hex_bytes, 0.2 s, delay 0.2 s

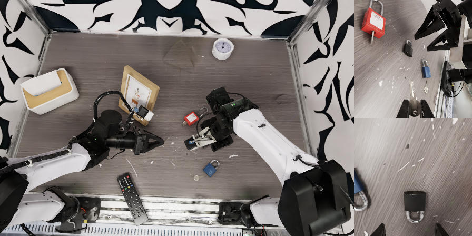R 128 714 172, -16 98 -7, -41 0 91, 54. L -51 685 159, 92 39 4, 35 -76 -54, 15. Camera 777, 1 94 34, 100 -1 0

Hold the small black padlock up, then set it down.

7FE7F88078008008006C483183676A79B8AB68BFFF
